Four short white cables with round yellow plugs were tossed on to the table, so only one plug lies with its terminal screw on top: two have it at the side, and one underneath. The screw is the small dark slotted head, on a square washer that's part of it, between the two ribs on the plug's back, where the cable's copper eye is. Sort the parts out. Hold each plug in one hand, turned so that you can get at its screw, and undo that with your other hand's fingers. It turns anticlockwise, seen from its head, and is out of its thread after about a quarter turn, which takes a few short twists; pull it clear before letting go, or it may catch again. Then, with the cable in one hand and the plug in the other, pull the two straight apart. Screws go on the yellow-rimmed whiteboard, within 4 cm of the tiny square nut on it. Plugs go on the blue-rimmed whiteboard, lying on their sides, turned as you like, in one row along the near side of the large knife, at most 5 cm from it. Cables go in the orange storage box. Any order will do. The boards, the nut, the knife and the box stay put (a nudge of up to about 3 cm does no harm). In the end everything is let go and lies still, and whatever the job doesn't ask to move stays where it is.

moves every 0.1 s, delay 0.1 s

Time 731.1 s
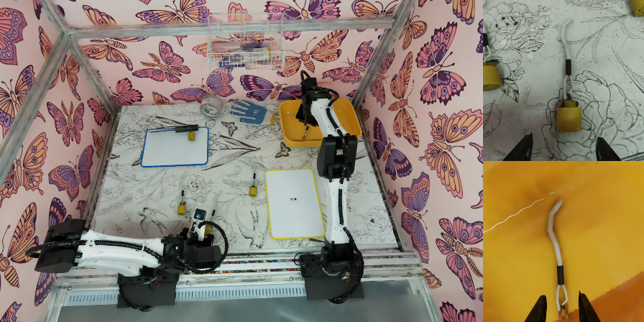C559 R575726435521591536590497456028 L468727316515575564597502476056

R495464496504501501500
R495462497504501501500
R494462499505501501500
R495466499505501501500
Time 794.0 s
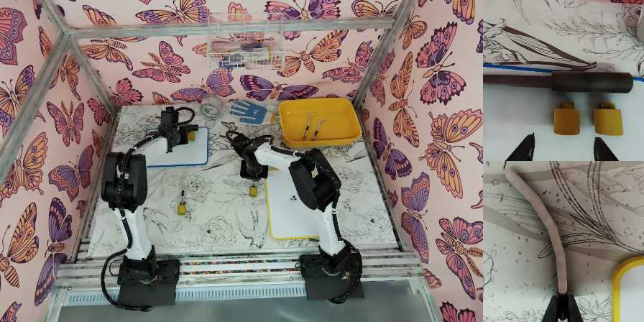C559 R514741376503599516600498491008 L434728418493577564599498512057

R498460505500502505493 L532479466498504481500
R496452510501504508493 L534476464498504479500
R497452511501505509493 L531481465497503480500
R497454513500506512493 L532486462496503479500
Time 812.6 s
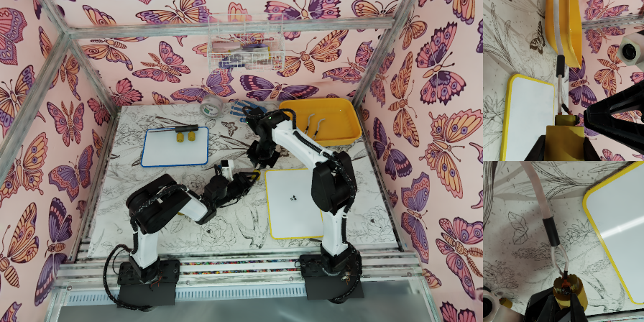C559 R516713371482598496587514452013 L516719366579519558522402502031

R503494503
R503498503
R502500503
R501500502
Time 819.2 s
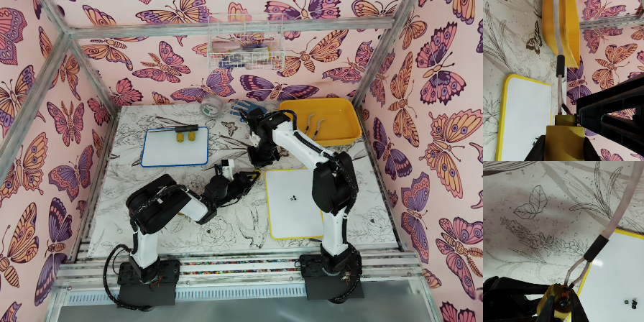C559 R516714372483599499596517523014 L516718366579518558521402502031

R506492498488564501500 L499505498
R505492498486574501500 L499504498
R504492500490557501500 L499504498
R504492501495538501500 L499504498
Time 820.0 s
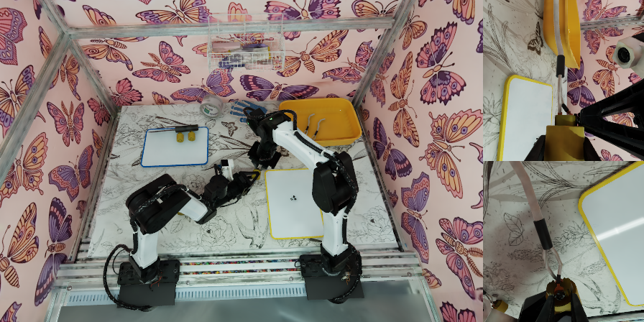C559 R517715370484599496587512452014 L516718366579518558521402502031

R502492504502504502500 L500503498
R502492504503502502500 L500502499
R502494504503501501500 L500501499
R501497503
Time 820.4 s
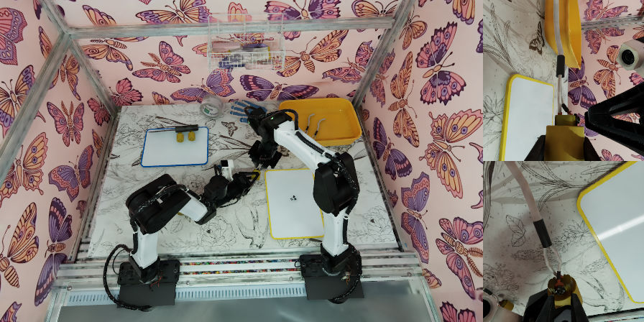C559 R518713371482598497585514449014 L516718366579519558521402502031

hold
R500502501
R500502501
R500502500
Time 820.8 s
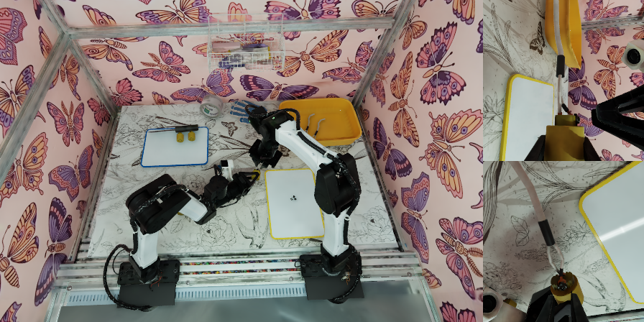C559 R517712371482598499585515449014 L516718366579519558521402502031

R500502500
R501502499
R501502499
R501502499
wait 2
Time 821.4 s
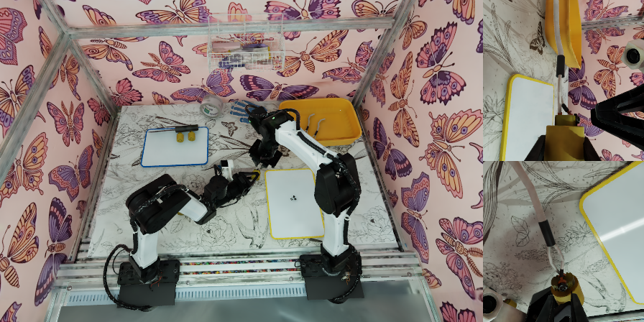C559 R517712371482598498585515449014 L516719366579519558521402502030

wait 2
R499504500
R499507500
R498509501
R498507501
R497507502
R497509501
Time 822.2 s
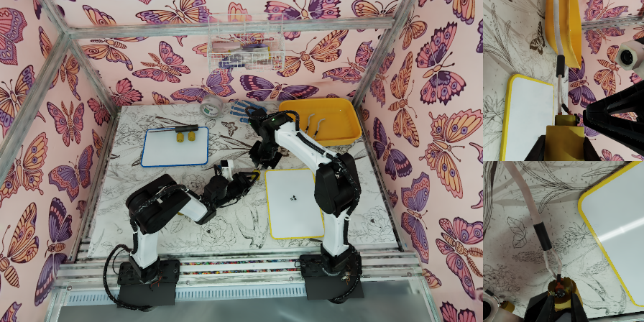C559 R517714371482598498585515449014 L516719366579519558521402502031

R497509501
R498507501
R498505501
R498505500
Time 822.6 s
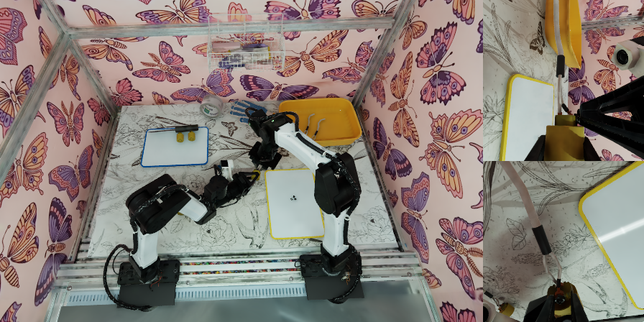C559 R517715371482598498585515449014 L516718366579519558521402502031

R499505500
R499504500
R499504500
R499504499
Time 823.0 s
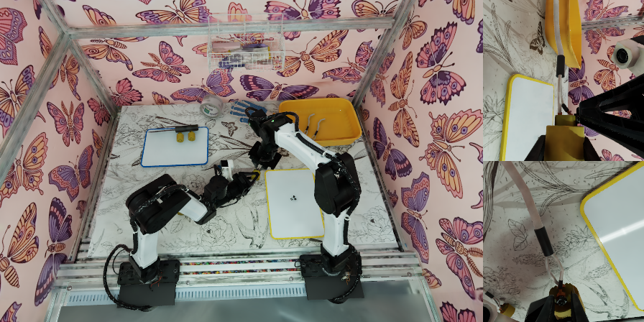C559 R517716372482598499585515449014 L516719366579519558521402502031

R499504499
R499504499
R499503499
R500502499
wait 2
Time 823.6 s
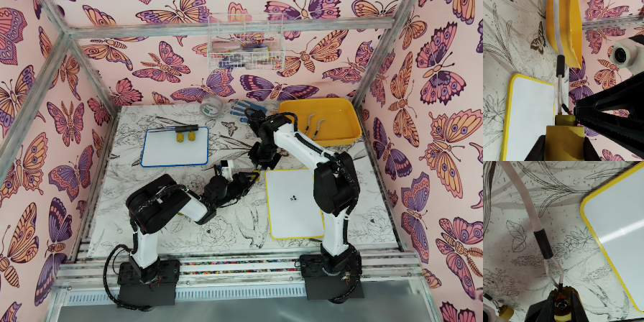C559 R517717372482598499585515449014 L516719366579519558522402503031

hold
R500500499499501500486
R500500500499501500486
R500500499499500500493
R500500499499500501493
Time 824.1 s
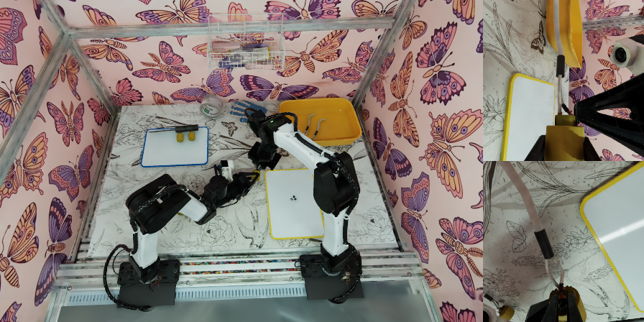C559 R517717372482598499585515449007 L516719366579519558522402503031

R500499499499500501493
R499499500501492501493
R499499500503485500493
R499499500504478500493
R498499501505475500493
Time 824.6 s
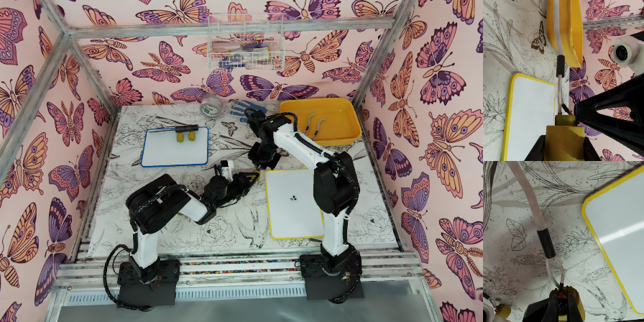C559 R517717372482598499589515456007 L516719366579519558522402503031

R498499501505472500493
R498499501505471500493
R497498501505471501493
R497497501506470501493 L501498501
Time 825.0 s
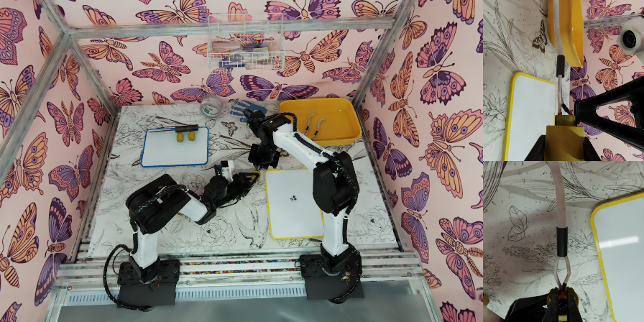C559 R517717372482598498596517480007 L516719366579520558522403503031

R497497501506470501493 L501497501
R497497501506470500493 L500497501
R497496501506470500493 L500498501
R497495500506470500493 L500497501
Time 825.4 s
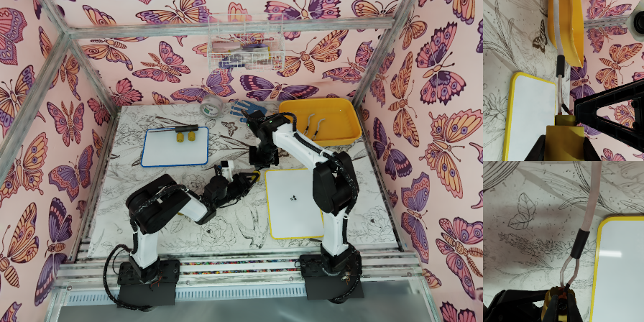C559 R516717372482598498598518506007 L516719366579520558522403503030

R498496500504478500493 L501498501
R498496500503485500493 L500498501
R498496500502491500493 L500498501
R498497500501494500493 L500498501
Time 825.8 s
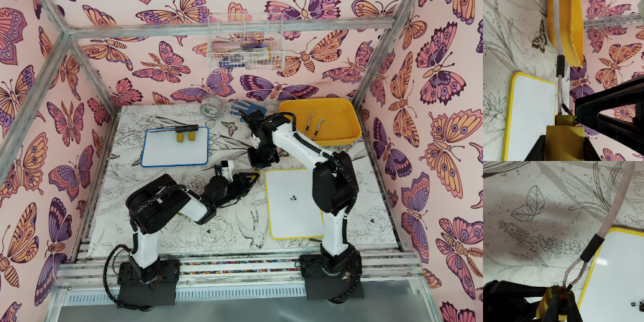C559 R516717372482598498596518522007 L516719366579520558522403503030

R499496500501496500494
R499494500501496500494 L500498501
R500492500
R500491500
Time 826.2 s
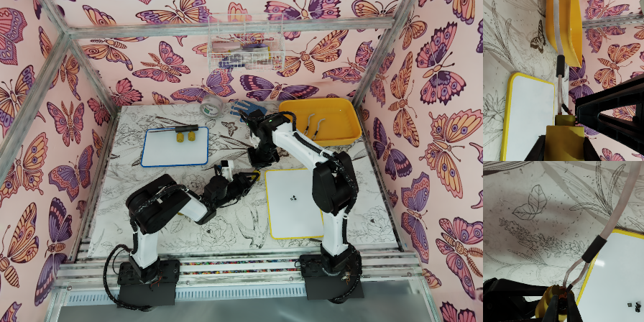C559 R516716372483598499595517525007 L516718366579518558521402502031

R501490500
R501490500 L500503500
R501491500 L500505500
R501492500 L500506499
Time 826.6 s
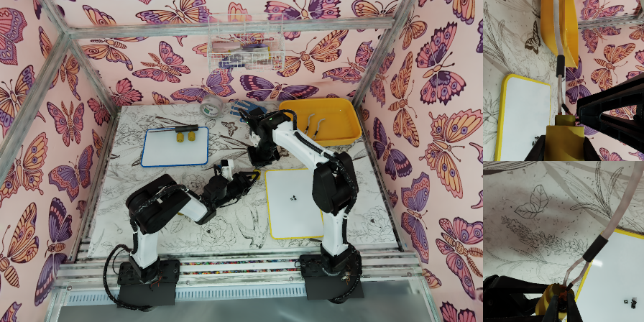C559 R516714372483599499595517526007 L516717366580517558520402501031

R501494500 L500506499
R500495500 L500506499
R499495502 L500506499
R498495504 L500505499
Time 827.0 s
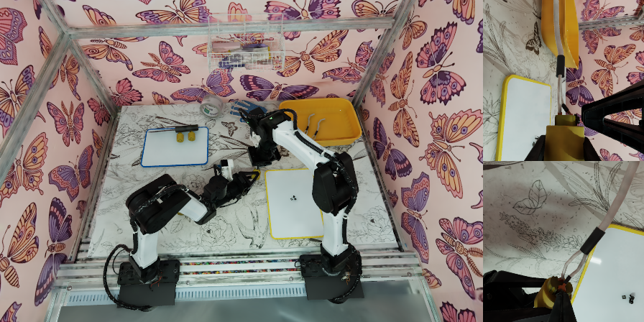C559 R517713371484599497595516526000 L516718366579517558520402502031

R500500500500500500500 L500504499
L500502499
hold
hold
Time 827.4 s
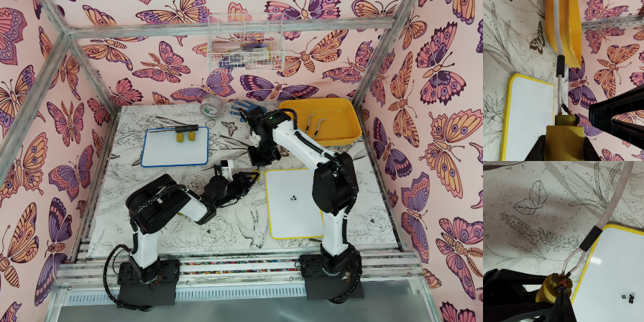C559 R517713371484599497595516526000 L516719366579519558522402503031

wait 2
R500501500500500500514
R500501500500500500514
R500501500500500500511
hold
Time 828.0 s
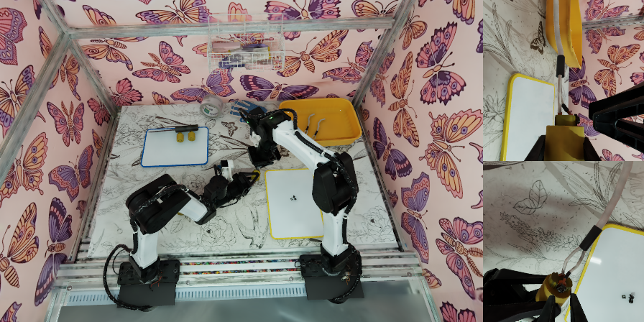C559 R517713371484599497595516526013 L516719366579519558522402503030

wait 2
R501499500
R501497500
R503497501
R504496502
R504496502496520500500
R503496502493540499500
R502496502490557499500
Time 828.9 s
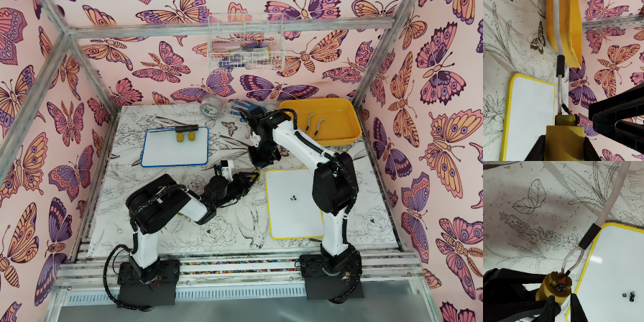C559 R517713371484599497597516516013 L516719366579519558522402503031

R502496503489567499500
R502496503492551500500
R501496503495534500500
R501496503498519500500
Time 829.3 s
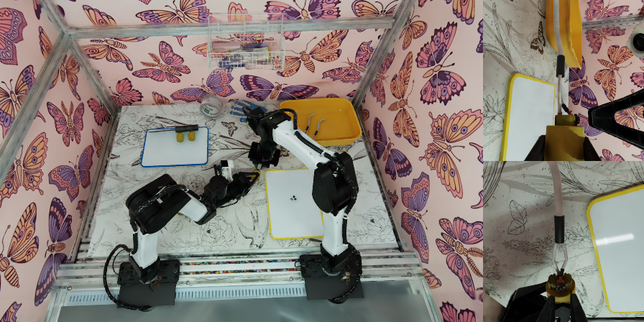C559 R517713371485599496594513468013 L516719366579519558522402503031

R501496504499511500500
R502496504500507501500
R501496504500505501500
R501496503500503501500
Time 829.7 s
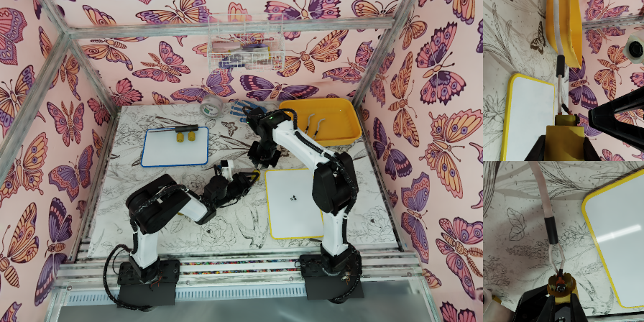C559 R517713371485599496591513460013 L516719366579519558522402503031

R501496503
R501498501
hold
hold
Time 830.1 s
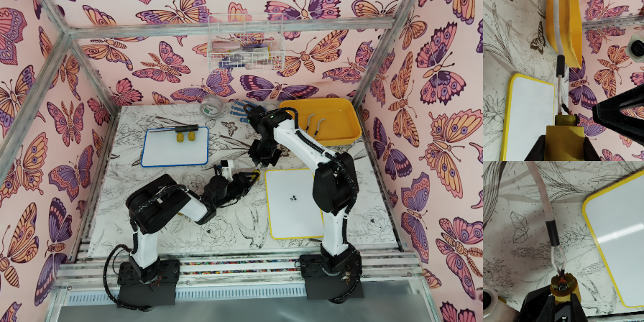C559 R517712372484599497590514458013 L516719366579519558522402503031

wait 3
R500504500
R499507500501500500500
R498510499
R498511499501500501500
R497511500
R496510501
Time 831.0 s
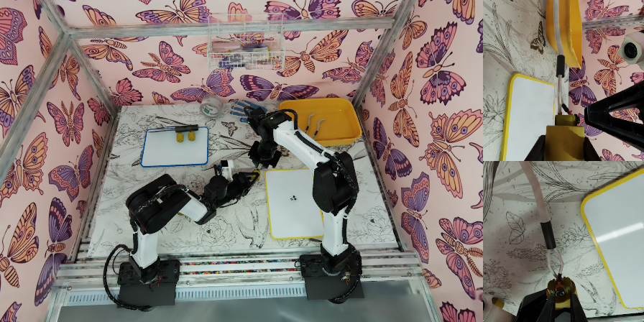C559 R518715371484599496590513458013 L516719366579519558522402503031

R496509501
R497507500
R497504500
R498503499
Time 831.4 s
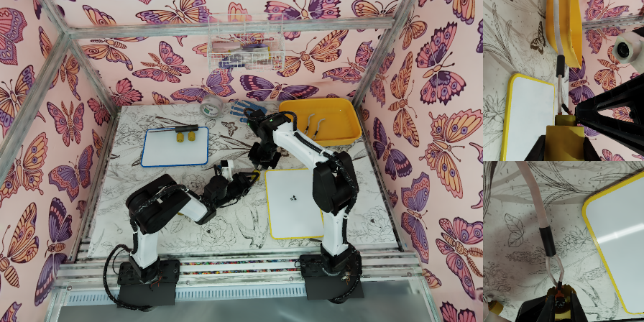C559 R517716371483599497590514458013 L516719366579519558522402503031

R498502499
R498502499
hold
hold
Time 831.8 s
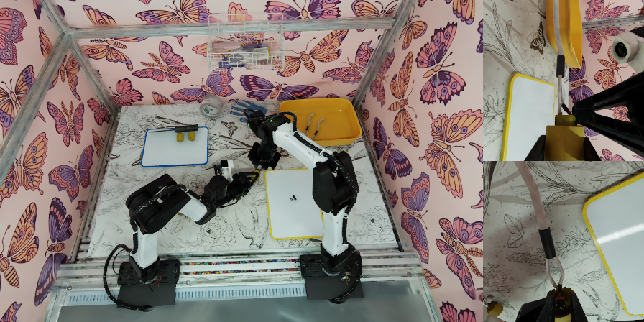C559 R517717371483599497590514458013 L516719366579519558522402503030

hold
hold
hold
hold
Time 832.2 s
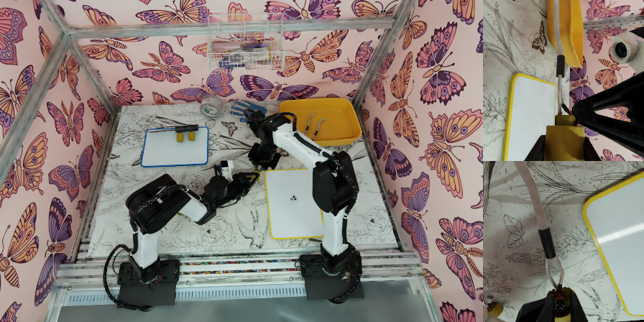C559 R517717371483598497590514458013 L516719366579520558522403503030

hold
R500498499501500500487 L501498501
R499498499501500500487
R500499499500500500494
R500499499500500500494
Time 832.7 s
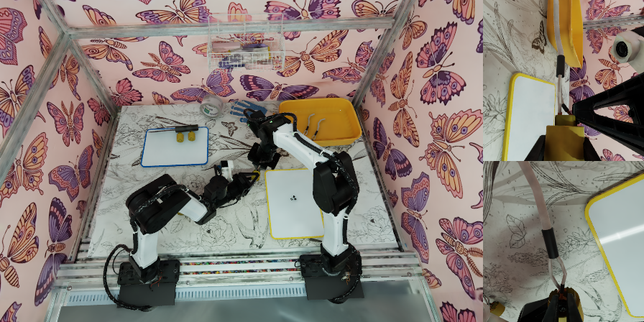C559 R517717372482598498589516458007 L516719366579520558522402503031

R500499499500500500494
R500499499501493500494
R499499499502485500494
R499499499504479500494
R499499500504475500494
R498499500505474500494
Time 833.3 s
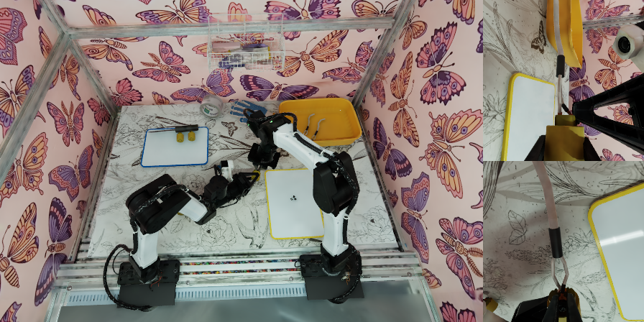C559 R517717372482598498594517470007 L516719366579519558522402503030

R498499500505473500494
R498499500505472500494
R498499500505472500494
R498498500505472500494
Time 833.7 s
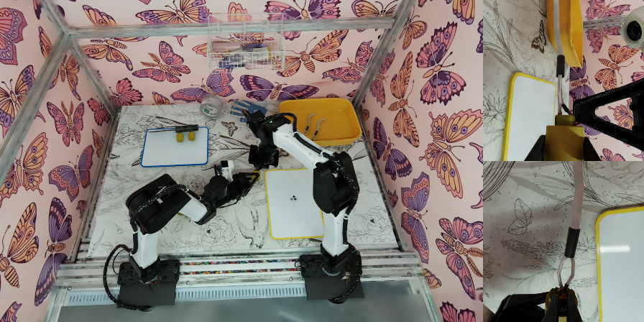C559 R516717372482598499598518494007 L516719366579520558522402503030

R498498500505472499494
R498498499503478499494 L500498501
R498498499502485499494
R499498500500491500494 L500498501
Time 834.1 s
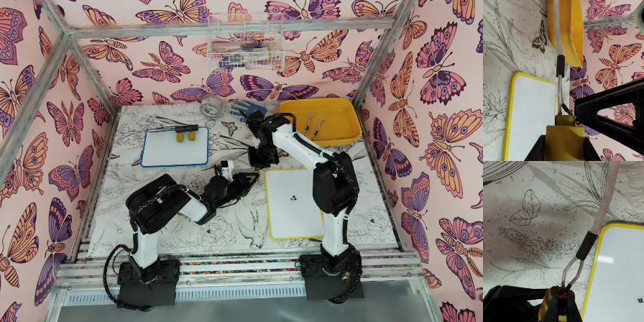C559 R516717372483598500597517514007 L516719366579520558522403503031

R499499499499494500494
R500498499499496500494
R500497499499497500494
R501495499
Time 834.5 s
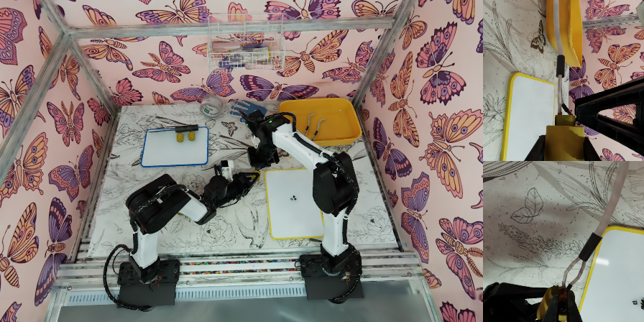C559 R516716372483599500597517518007 L516719366579519558521402502031

R501493499
R501492499 L500502500
R501492498 L500504499
R501494498 L499507499
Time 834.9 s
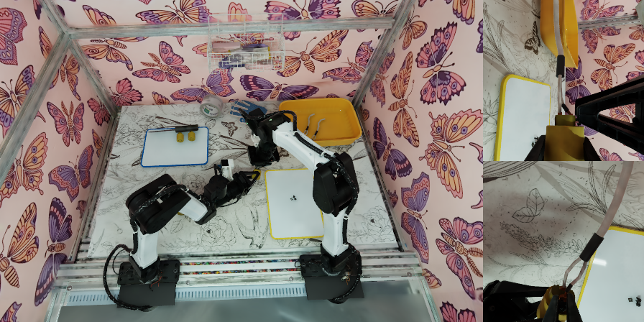C559 R516714372484599500597516520007 L516717366580516558520402501031

R500495498 L499508498498500503490
R500496498 L498508499498500503490
R500497498 L499508499498500502490
R500498499 L498507499498499502490
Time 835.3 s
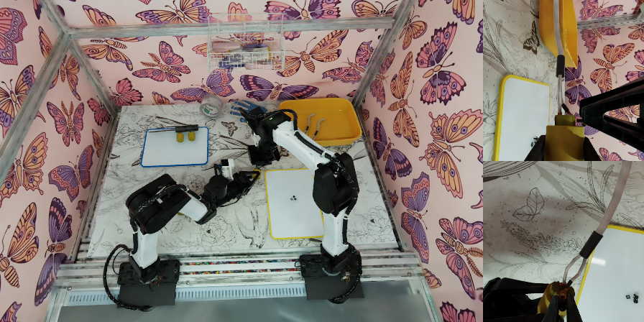C559 R517713372484599500597516520007 L516717366580516558520402500031

R500498499 L499507499
R500498499 L498507499
L498506500
L498503500
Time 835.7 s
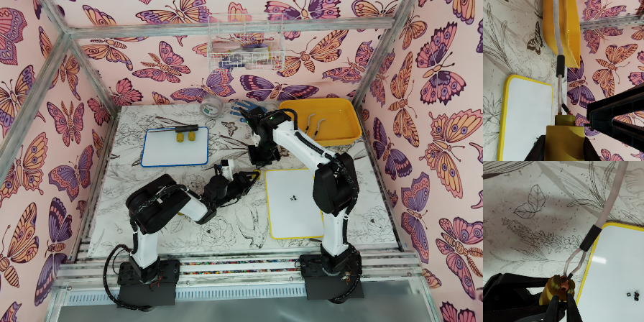C559 R516712371483599497597517520007 L516718366579519559522402502031

R499501503
R499501505
R499501505
R499501505
R500502504
R500502503
R500502503
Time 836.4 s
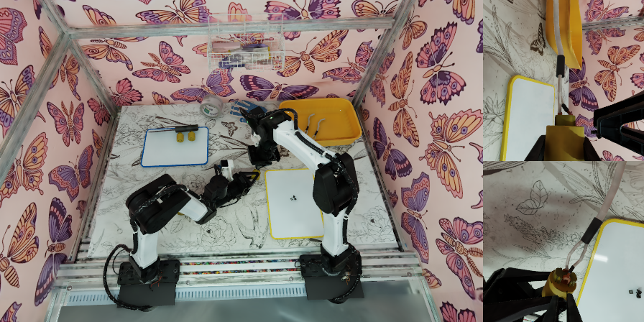C559 R516712371482598497596518520007 L516719366579519559522402503031

R501502502
R501502501
R501502501
R501502500
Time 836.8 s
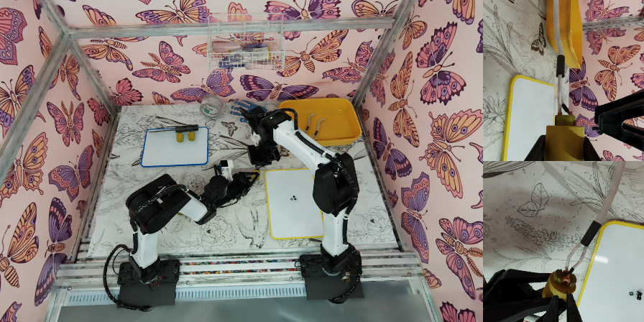C559 R516712371482598498596518520007 L516719366579519559522402502031

R501502500
hold
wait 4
R509501494501502500494
R517501489502504500494
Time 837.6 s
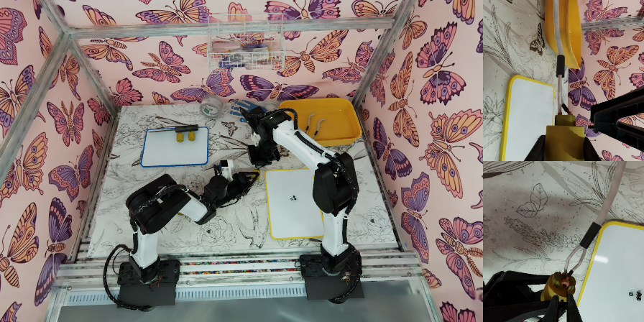C559 R516713371482598498596518519007 L516718366579519559521402502031

R528507482503506500494
R533507480506507500494 L501498500
R525504486507507501494 L501498500
R523506489509507502494
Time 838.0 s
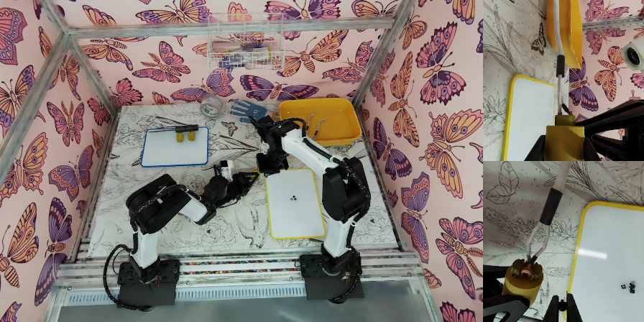C559 R527718364485599498598515514007 L515719366579519559522402503031

R522511490509507503494
R524513487508507502494
R525514487509508502494
R524514489510508502494
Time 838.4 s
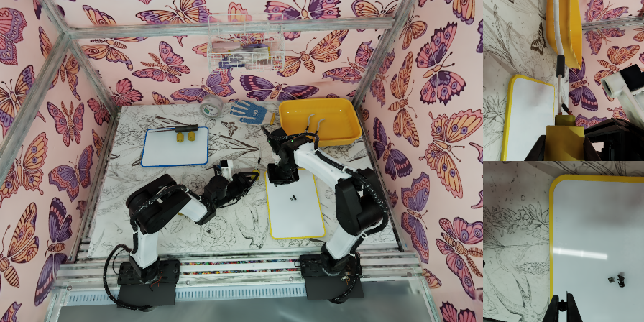C559 R535724358485599503599514508007 L516719366579519559522402503031

R522513490509507502494
R518513494509506502494
R512513498508505502494
R510513498507504502494
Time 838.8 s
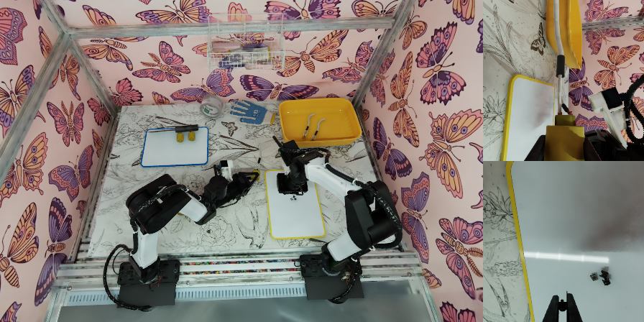C559 R542731353486599508599514503007 L516719366579519559522402503031

R507509500506504502494
R504506502506503502494
R501505503506502502494
R500505503505501502494
